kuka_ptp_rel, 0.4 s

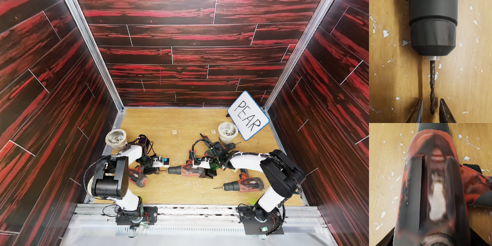R joints 37 96 43 -9 -31 -44, 218 -25 29, -1 64 -77, 100 1 0, 68. L joints -4 91 45 -46 23 86, 220 225 21, -7 -38 -92, -100 -1 8, 19. Camera -134 62 897, 63 0 -78, 0 -100 -1

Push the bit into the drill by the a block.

R: GRIP(27.3)
L: PTP_REL {A1 -0.21, A2 0.23, A3 -0.12, A4 0.55, A5 -0.07, A6 -0.21}
L: GRIP(20.1)
